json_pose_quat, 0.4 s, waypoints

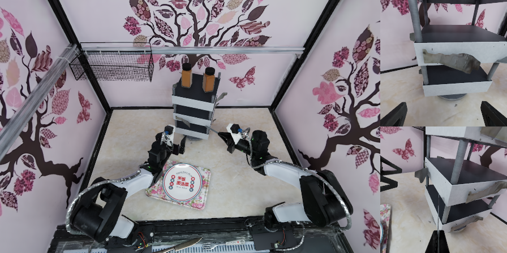R 363 -125 201, 67 73 -14, 74 -66 13, 2. L 384 94 188, 89 -43 -17, -43 -90 1, 93. Camera -112 80 870, 62 -7 -78, -9 -100 2
{"right": {"position": [0.363, -0.125, 0.201], "rotation": [0.221, -0.671, -0.348, -0.617], "gripper": 0.002}, "left": {"position": [0.384, 0.094, 0.188], "rotation": [0.149, 0.746, -0.166, 0.628], "gripper": 0.093}}

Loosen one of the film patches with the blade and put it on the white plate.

{"right": {"position": [0.372, -0.109, 0.201], "rotation": [0.299, -0.665, -0.329, -0.600], "gripper": 0.000}, "left": {"position": [0.386, 0.076, 0.205], "rotation": [0.164, 0.728, -0.184, 0.639]}}
